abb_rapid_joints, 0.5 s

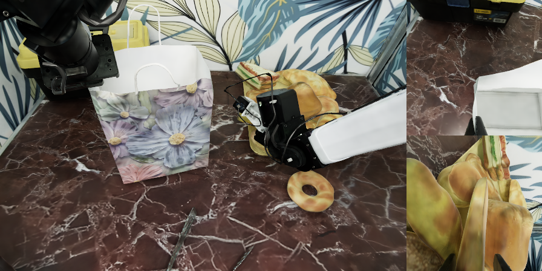R joints 31 106 46 24 37 -42, 423 -162 71, 86 -17 -48, 35 -49 80, 35. L joints -29 80 82 -65 -28 -43, 323 220 253, 58 22 -79, 36 -93 0, 2. Camera -36 11 511, 67 2 -74, 4 -100 1
T_ROB_R: MoveAbsJ [30.8,105.6,45.5,24.3,36.9,-42.1], vmax, fine, tool0;
T_ROB_R: g_MoveTo 34.5;
T_ROB_L: MoveAbsJ [-28.7,79.9,82.3,-64.6,-28.0,-43.3], vmax, fine, tool0;
T_ROB_L: g_MoveTo 2.2;

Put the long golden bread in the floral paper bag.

T_ROB_R: MoveAbsJ [30.8,105.6,45.3,24.1,36.9,-42.0], vmax, fine, tool0;
T_ROB_R: g_MoveTo 27.4;
T_ROB_L: MoveAbsJ [-28.7,79.9,82.3,-64.6,-28.0,-43.4], vmax, fine, tool0;
T_ROB_L: g_MoveTo 0.0;
